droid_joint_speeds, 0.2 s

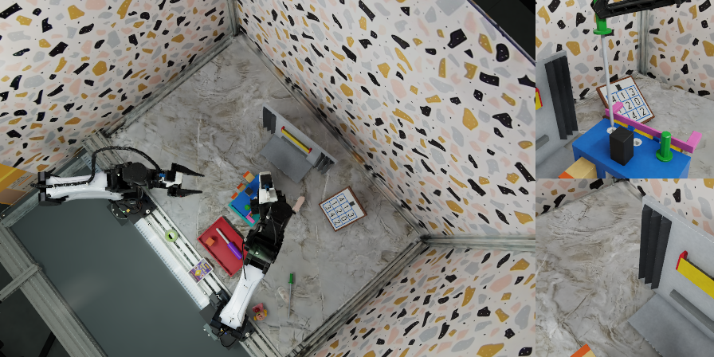R joints 25 101 118 -52 -29 -16, 391 -40 383, 47 73 -50, 84 -55 -2, 11. L joints -34 45 41 0 13 0, 236 98 334, 68 -73 -6, -73 -68 0, 47. Camera 289 -169 1508, 10 12 -99, 76 -65 0

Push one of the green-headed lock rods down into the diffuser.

[0.00, -0.10, -0.27, 0.19, 0.01, 0.01, 1.00, 0.00, 0.00, 0.00, 0.00, 0.00, 0.00, 0.49]
